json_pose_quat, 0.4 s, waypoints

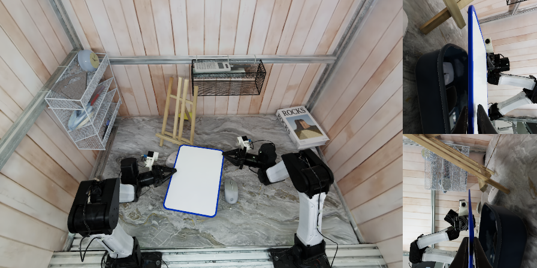R 396 -58 118, 29 96 -3, 7 -5 -100, 4. L 321 171 109, 37 -91 -19, -12 -25 96, 10. Camera -104 60 881, 63 -2 -77, -3 -100 0
{"right": {"position": [0.396, -0.058, 0.118], "rotation": [0.685, -0.712, 0.079, -0.131], "gripper": 0.004}, "left": {"position": [0.321, 0.171, 0.109], "rotation": [0.610, 0.767, 0.068, 0.188], "gripper": 0.010}}

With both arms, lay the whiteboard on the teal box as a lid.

{"right": {"position": [0.372, -0.057, 0.070], "rotation": [0.686, -0.720, 0.077, -0.070], "gripper": 0.000}, "left": {"position": [0.308, 0.171, 0.071], "rotation": [0.624, 0.762, 0.088, 0.148], "gripper": 0.006}}
